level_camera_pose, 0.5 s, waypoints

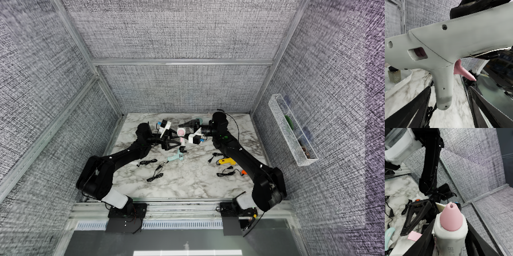R -53 518 402, -100 1 0, -1 -86 51, 43. L -69 614 419, 100 0 -3, -3 -28 -96, 69. Camera 887, 0 78 63, 100 0 0
R487629351400501500499414551043 L483654355600500497497472404069

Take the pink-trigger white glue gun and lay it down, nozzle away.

R487629351400501500499414551000 L488654357600500501501473404068
